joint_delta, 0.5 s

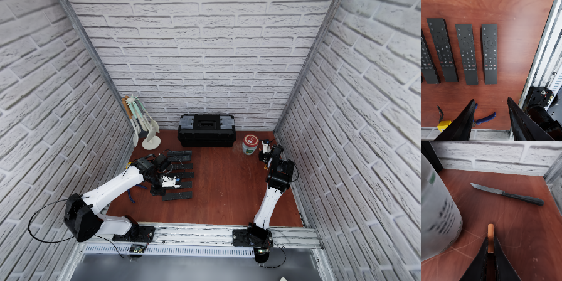R joints -21 130 75 16 -26 -19, 544 -451 15, 81 13 -57, 16 -99 1, 9. L joints -32 80 64 -72 3 50, 194 166 136, 1 -8 -100, -99 -11 0, 55. Camera -112 -102 932, 63 2 -77, 3 -100 -1

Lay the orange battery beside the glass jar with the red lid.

R507502504506498508491 L500500500500500500501
